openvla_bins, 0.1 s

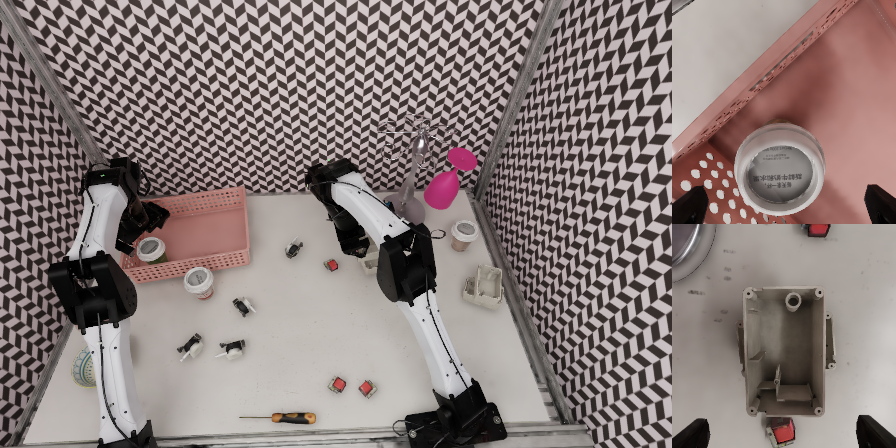R 54 38 964, 31 53 79, 20 78 -60, 89. L -495 39 969, -18 51 84, 49 -70 53, 93. Camera 874, 0 -65 -76

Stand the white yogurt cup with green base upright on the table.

128 128 128 128 128 128 242 128 131 131 127 129 127 254
